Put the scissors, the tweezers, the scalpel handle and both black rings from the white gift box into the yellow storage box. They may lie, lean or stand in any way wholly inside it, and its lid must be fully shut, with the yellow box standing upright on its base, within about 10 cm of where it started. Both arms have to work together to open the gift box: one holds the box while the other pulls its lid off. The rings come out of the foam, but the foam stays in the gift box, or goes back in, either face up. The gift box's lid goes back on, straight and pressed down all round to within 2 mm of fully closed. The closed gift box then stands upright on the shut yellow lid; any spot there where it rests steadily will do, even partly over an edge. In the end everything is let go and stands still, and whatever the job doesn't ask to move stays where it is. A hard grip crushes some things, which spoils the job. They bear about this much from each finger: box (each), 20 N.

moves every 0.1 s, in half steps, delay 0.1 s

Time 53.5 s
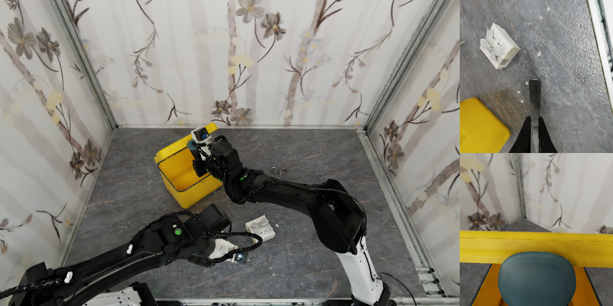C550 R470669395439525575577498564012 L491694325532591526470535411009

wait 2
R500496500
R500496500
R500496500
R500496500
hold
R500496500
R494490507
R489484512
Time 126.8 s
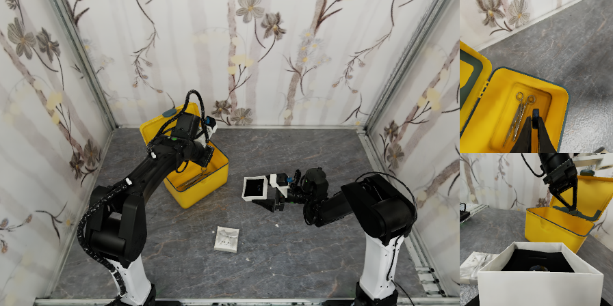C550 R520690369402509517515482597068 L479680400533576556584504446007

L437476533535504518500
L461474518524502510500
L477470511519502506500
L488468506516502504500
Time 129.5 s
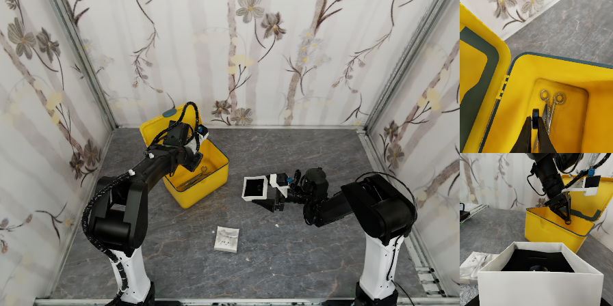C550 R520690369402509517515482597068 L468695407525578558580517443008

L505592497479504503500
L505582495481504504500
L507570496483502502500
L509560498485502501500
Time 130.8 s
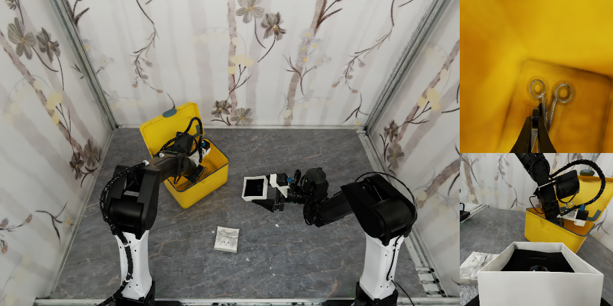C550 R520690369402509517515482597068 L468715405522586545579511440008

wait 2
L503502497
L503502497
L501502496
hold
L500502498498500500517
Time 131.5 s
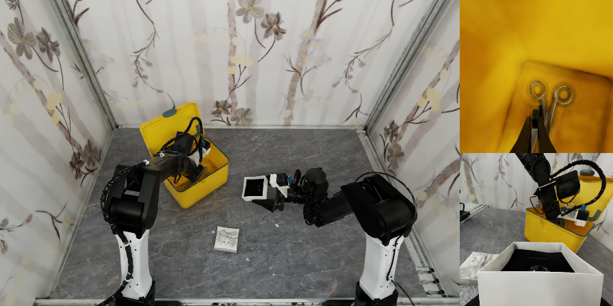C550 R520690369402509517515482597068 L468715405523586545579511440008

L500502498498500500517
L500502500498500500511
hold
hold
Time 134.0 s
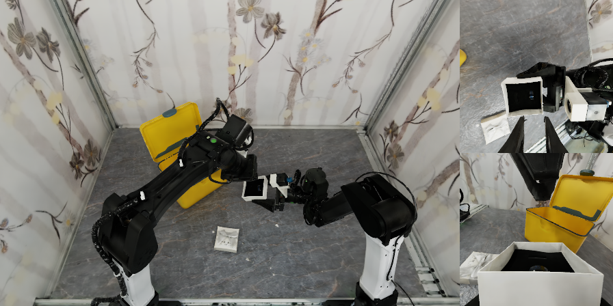C550 R520690369402509517515482597068 L517672366550584519586455475023

L494502501
L493490503
L493490503
L493490503
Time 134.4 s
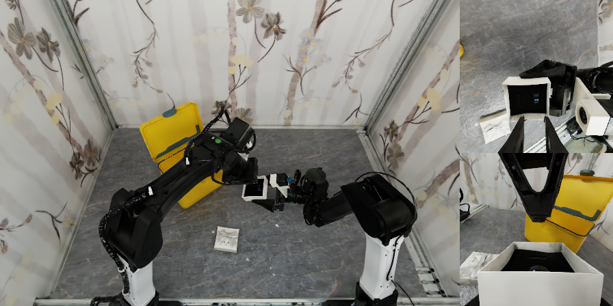C550 R520690369402509517515482597068 L517675366548586516587456477023

L496490501
L496490501
L496490501
L496490501
L496490499
L498490500
L498494500
hold
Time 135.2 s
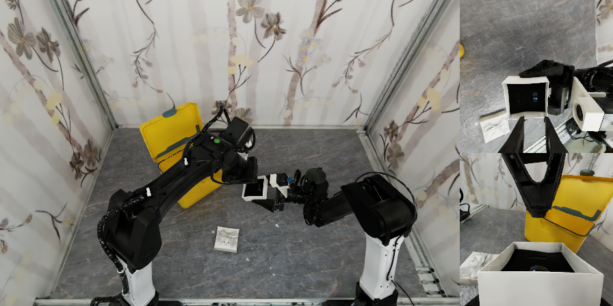C550 R520690369402509517515482597068 L517674365549586517587455477023

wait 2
L510522502497502503500
L520540503495502505500
L525552506492502506500
L527562508490502508500
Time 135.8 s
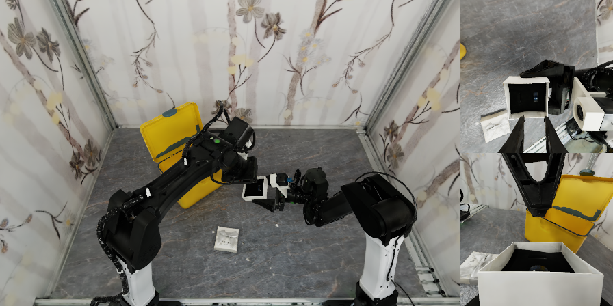C550 R520690369402509517515482597068 L517674365548586517587456478023

L526562510490504508500
L524554510492502506500
L522548509492502506500
L523548507493504504500
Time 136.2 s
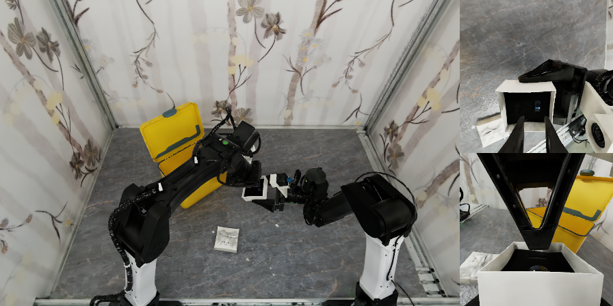C550 R520690369402509517515482597068 L520680366545588513588458478023

L519542506493502504500
L511536505495502505500
L509528504
L508524502
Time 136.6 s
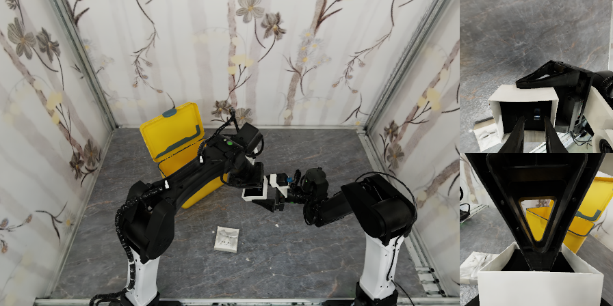C550 R520690369402509517515482597068 L521683366544589512589459479023

L508526502
L508526502
L506524501
L504516501
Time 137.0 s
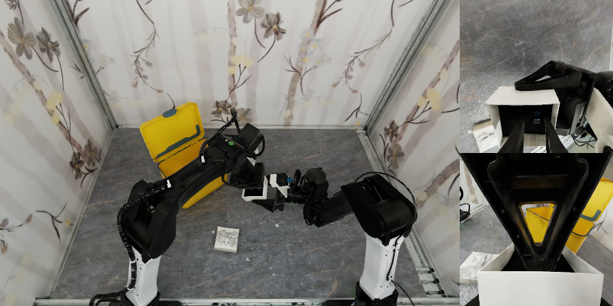C550 R520690369402509517515482597068 L522685366543589511589459479023

L501506502
hold
hold
hold
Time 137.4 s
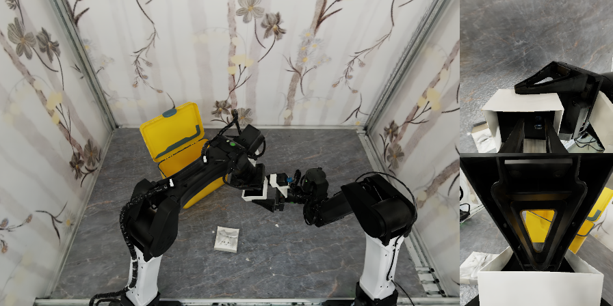C550 R520690369402509517515482597068 L522686367543590510589460479023

hold
L500502500498500500494
L500502500498500500494
L500502500500500500489
L498500500500500500490
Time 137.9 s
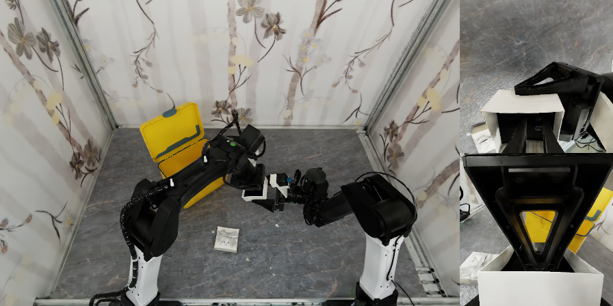C550 R520690369402509517515482597068 L522686367543590510589460479016

L498498500500500500492
L495500497500500502495
L495500497498500501495
L495500497498500501495
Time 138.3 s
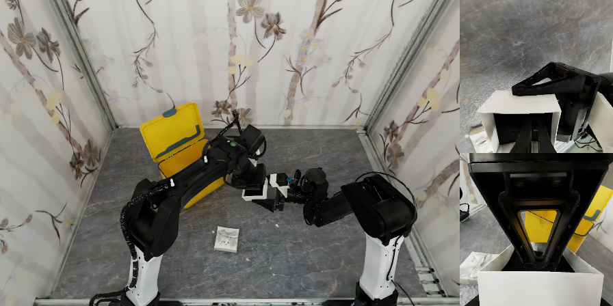C550 R520690369402509518516482597068 L523686367544589511588459478007

L495500497498500501495
L497500495500500502504
L499500496
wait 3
L489490495498500501500
L482480490
L476460490500504502500
L471442491504508501500
L451422524525516498500
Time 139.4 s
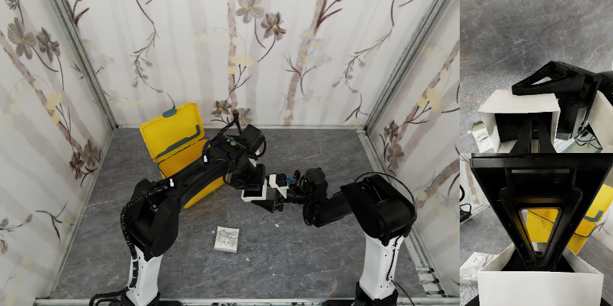C550 R519690369402509516515482597068 L522685366542590509589460478007

L432416554544522496500
L408430596566524499500
L398450622582528503500
L392474627585528514500
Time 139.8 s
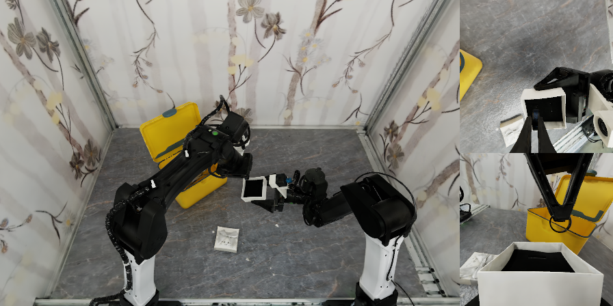C550 R519690368402509516514482597068 L509676374543588521587466465008

L394480629586528520500
R499518520491524496500 L391472624587526524500
R500536537482548490500 L387462622588524527500
R498552534474562488500 L391458606580520529500
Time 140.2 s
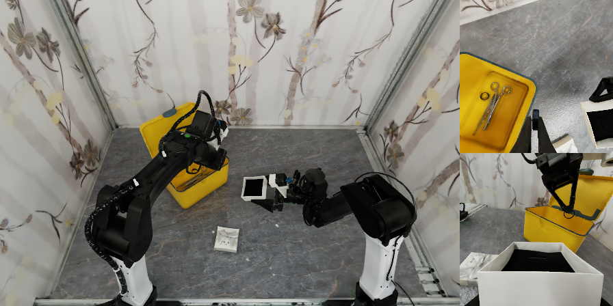C550 R520692370403510522520483597068 L489680391536582544586490449008

R494560525468566486500 L400456596573516529500
R496558518470566487500 L422464568554510523500
R504554517473566485500 L438472547540504515500
R507552512477562486500 L466466531529502509500
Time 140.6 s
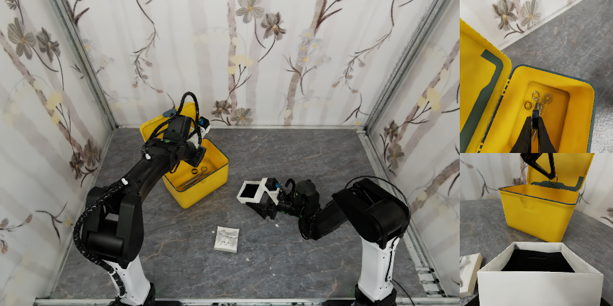C550 R518702371414524546546493589068 L471681403527575561583514446008

R507550504480556487500 L487462522524502504500
R501540496487536493500 L500458516521504499500
R494536492490516500500 L503460515519504496500
R497540495492508500500 L503462513517502496500
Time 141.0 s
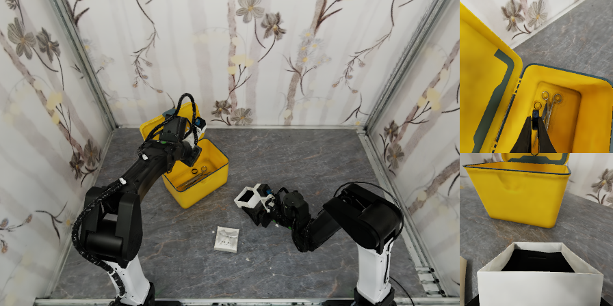C550 R517710370428534561563496577068 L468681405525573563582519446007

R497540495494504501500 L504464511515502495500
R497518497 L504468511514502495500
R492500498503500507500 L502478509509502496500
R493496496 L501492504
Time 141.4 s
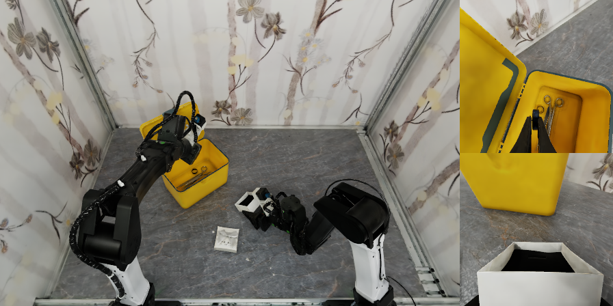C550 R519716370431538561565497576068 L468677406526569568582522447007

R493496496
R493496496 L502504499
R493496496 L502502499
R493496494
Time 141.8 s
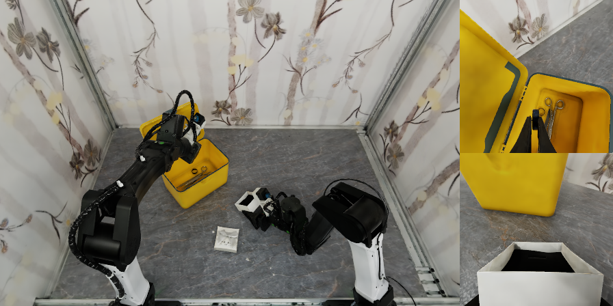C550 R518716370430537562566498575068 L468677407527568569582522447007

R495496497
R497498497
hold
hold
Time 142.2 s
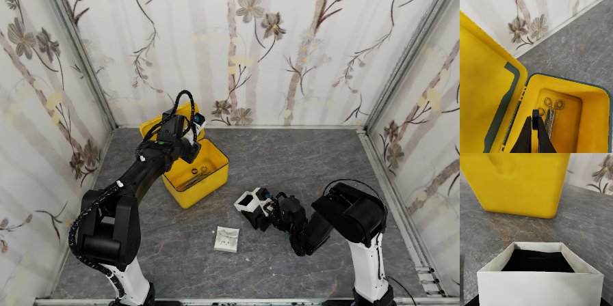C550 R518716370430535562565498576068 L468677407527568568582522446007

hold
hold
R500500498499500498520 L500530500493500503490
R500500498500500498520 L500556500486500505493
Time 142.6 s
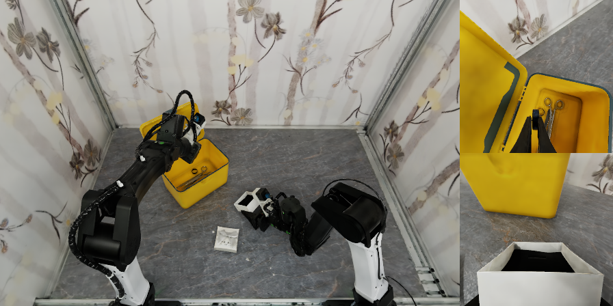C550 R518716370430535562565499576072 L468677407527568568582522446007

R500500498500500498512 L500586500480502506494
L500612500475502509494
L500626500471502510494
L500622498473502508494
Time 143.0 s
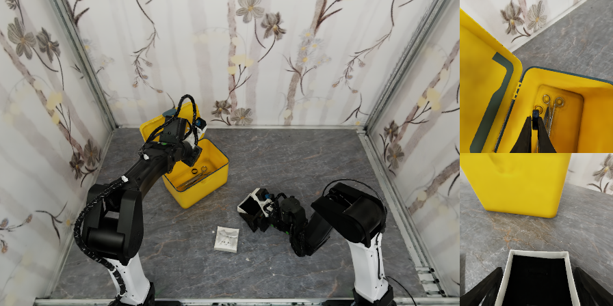C550 R517716369430536561565499576088 L468685407526573563581519444007

R520494484 L500614498475502509494
R541488466 L500608498476502507494
R564492445493498496500 L503602497478502507494
R570484438491498494500 L503594497480502506494
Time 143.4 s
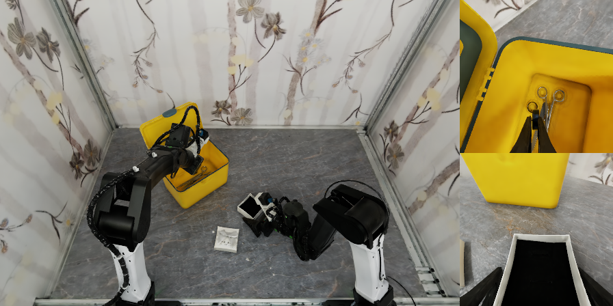C550 R522718364431540560565500576088 L468701406524581554580515442007

R585476425484496488500 L505580497483502504494
R598478406474494481500 L506570499485502505494
R601464400474492481500 L508550500489502504494
R597462400474492481500 L507532504495502503494
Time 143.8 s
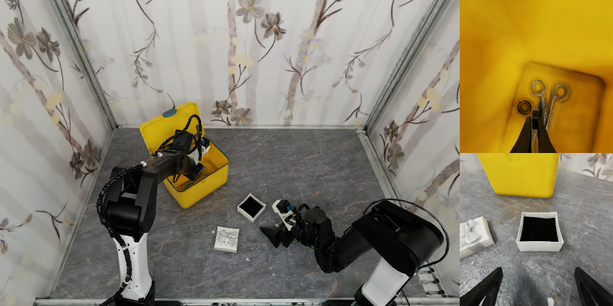C550 R536710352433545559566500575088 L468712405523586546580511440007

R572454429488494489500 L507516506
R552452453497494495500 L505514505
R528494468491494494500 L505514503
R514518477485494492500 L505514503
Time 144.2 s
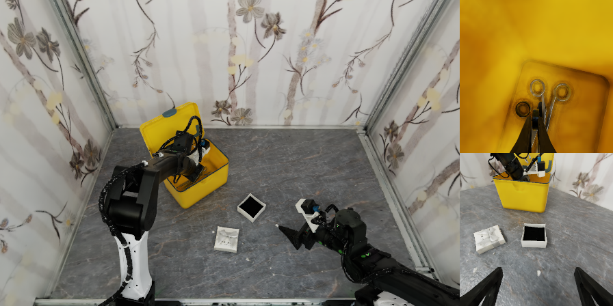C550 R547693346433538563567495574088 L468713405523586546579511440007

R502526484485494492500 L503514503
R500514490491494496500 L501512502
R499502496496496499500 L502506500
R497496497
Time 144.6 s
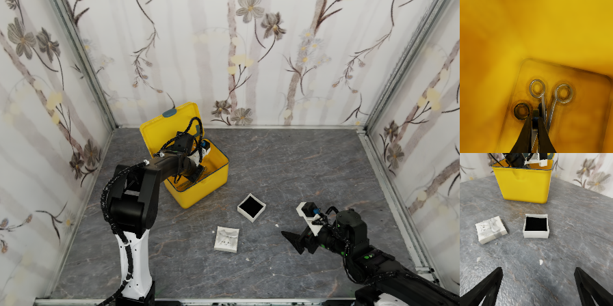C550 R548697343434545560566498575088 L468715405522587544579510440007

R498494501
R497492503
R499490504
R499490504
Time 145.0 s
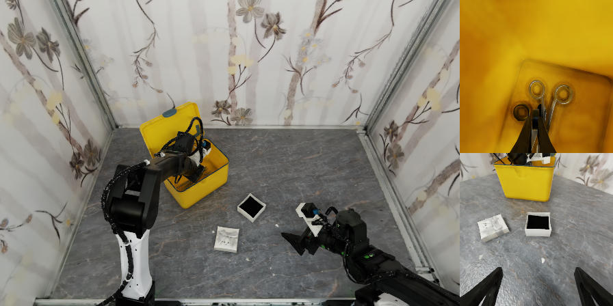C550 R548697343433546558565499576088 L468715405522587545579511440007

R500494502
hold
hold
hold
L500500500498500500530
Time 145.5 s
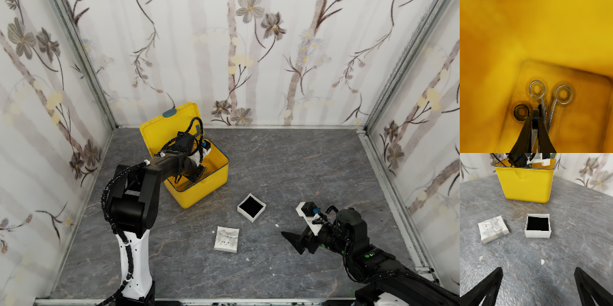C550 R548697343433546558565499576088 L468715405522587545579511440007

L500500500498500500530
L500500500498500500521
L499504496
L499506494
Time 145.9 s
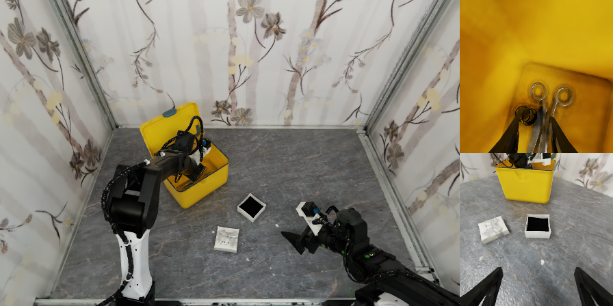C550 R548696343433545558565498576088 L468714406522586546579512440036

L499506494
L499504496
L496464499507500497500
L495426505517500496500
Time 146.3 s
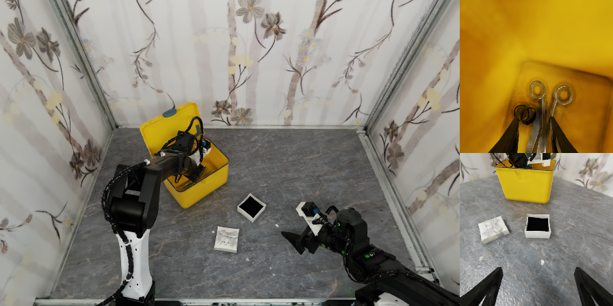C550 R548696343433545558565498576088 L468715405522587545579511440036

L495382503526498494500
L500342502535498492500
L497330495537494490500
L494340488533490489500
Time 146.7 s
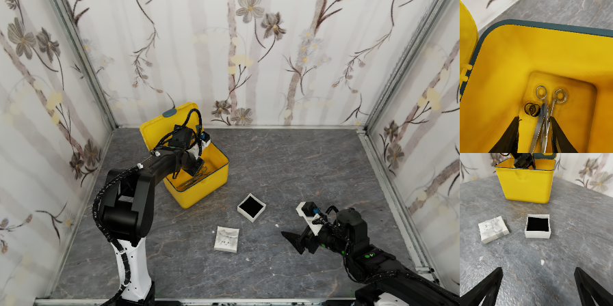C550 R548696343433545558565498576088 L468700407524581554579516441036

L475358474516468492500
L457370463504448493500
L444358468497428493500
L443340472499414494500
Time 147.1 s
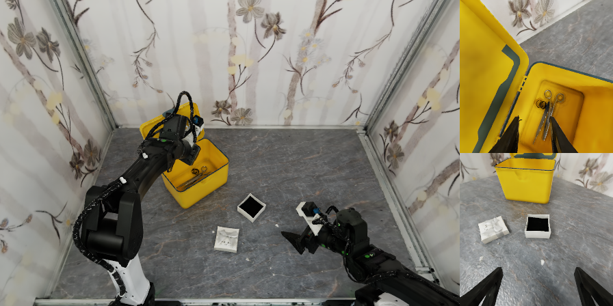C550 R548696343433545558565498576088 L465679405518575564587518455036

L445344479504410491500
L445366479509408490500
L444404485511408490500
L446432495511408488500
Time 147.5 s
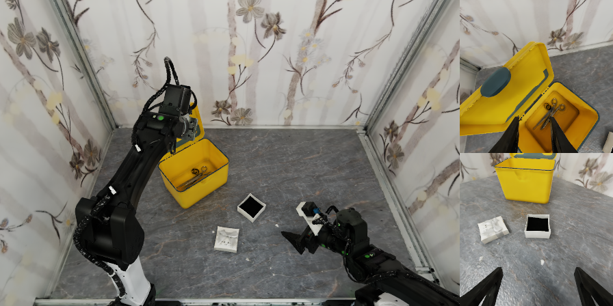C550 R548696343433545559565498576088 L461651405496569572599514492036

L453456509517410488500
L455462518526412486500
L461480520529420488500
L465494518531430489500
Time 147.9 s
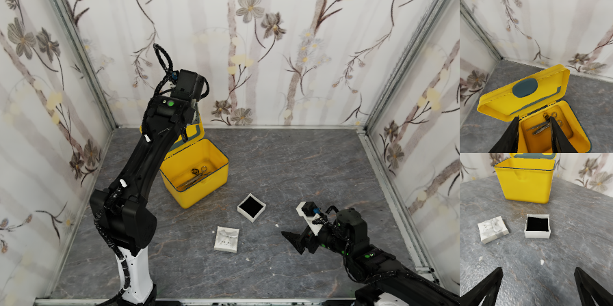C550 R548696343433545559565498576088 L458643408472564572595506531036

L474506513522448495500
L483508510515464497500
L488498507512476501500
L487490501510484500500
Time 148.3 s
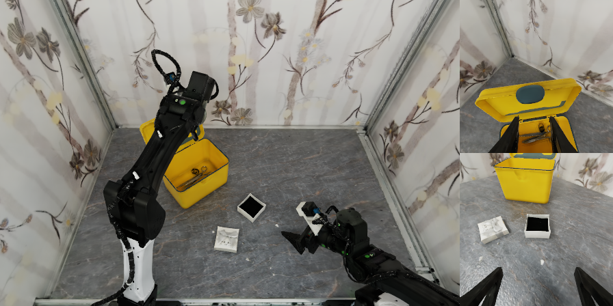C550 R548696343433545559565498576088 L456646411459560569586500551036

L488486497508488502500
L489484495508492502500
L489486495505492503500
L491488496505494503500
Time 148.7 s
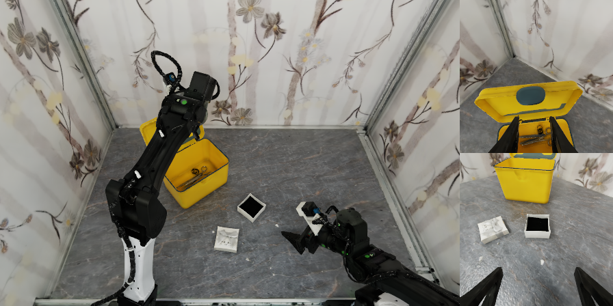C550 R548696343433545559565498576088 L456646411457559568584499554036

L493490496503494503500
L495492497
L497494497
L499496498
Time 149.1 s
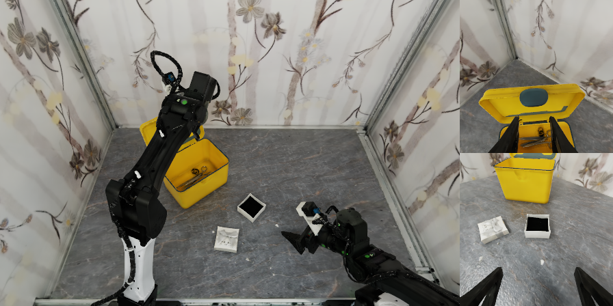C550 R548696343433545559565498576088 L455645411454557568583499556036

L500496498
hold
hold
hold
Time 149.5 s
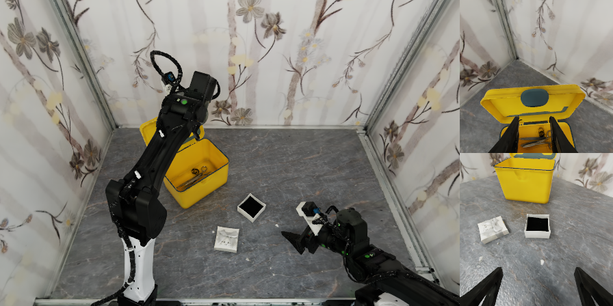C550 R548696343433545559565498576088 L455644411454557568583499556036

hold
hold
L488516518498496500530
L476532533496492501530
L469546544496490501515
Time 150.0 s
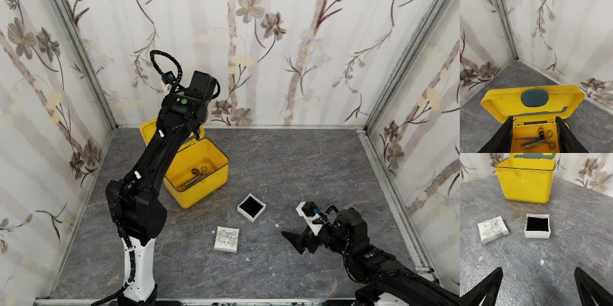C550 R548696343433545559565498576088 L455644411454557568582499557058

L463558545491488502500
L462550538493490503500
L468534533498492501500
L477518519
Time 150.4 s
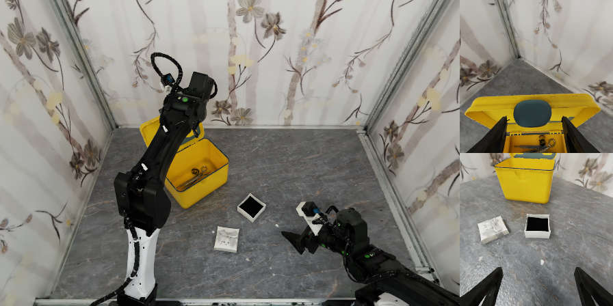C550 R548696343433545559565498576088 L451651417450559564580502560066

L486508515
L491506512
L491506512
L491510512
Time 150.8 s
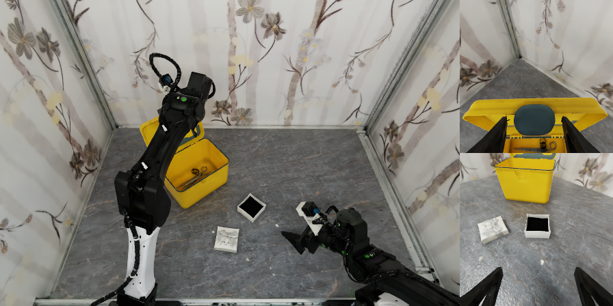C550 R548696343433545559565498576088 L450652418450559563579502561066

L491510512
L491510510
L494506507
hold
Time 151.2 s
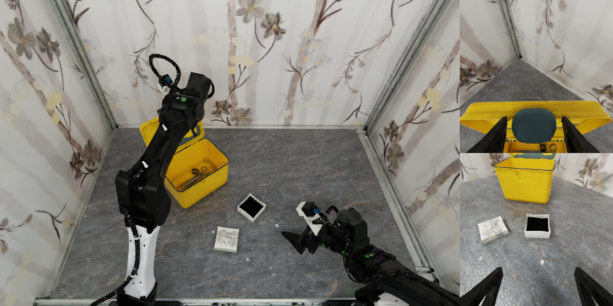C550 R548696343433545559565498576088 L449653419449558563579502562066

hold
hold
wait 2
L500500498498500500495
L500500498500500500495
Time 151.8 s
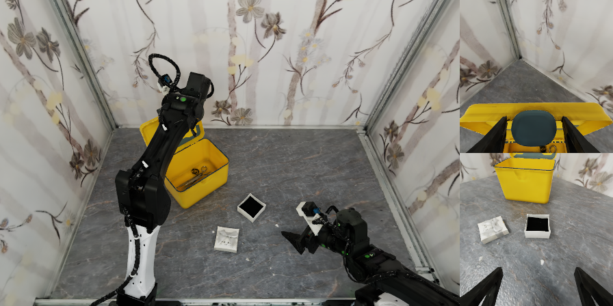C550 R548696343433545559565498576088 L449653419449558563579502562065

L500502498498500500495
L499504496498500500495
L499504496498500500495
L499504496498500500495
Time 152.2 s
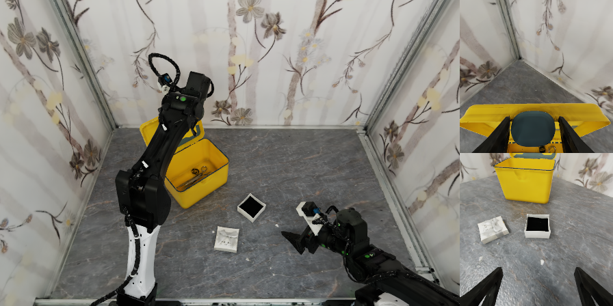C550 R548696343433545559565498576088 L449653420449558564579501562057

L501504496498500500495
L500504498498500500495
L502504499498500500495
L504504499
